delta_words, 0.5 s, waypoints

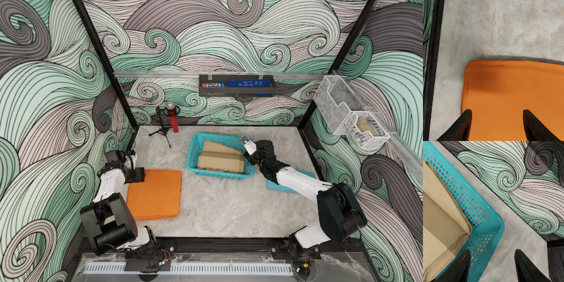R 207 704 556, -13 46 88, 74 -54 39, 51. L -361 781 437, 2 88 48, 100 -5 6, 64. Camera 881, 0 76 65, 100 -1 0

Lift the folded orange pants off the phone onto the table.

R left 74 down 6 away 26 tipnear 11 ccw 8 tipright 21 close 14 L left 37 down 11 near 40 tipnear 27 close 9
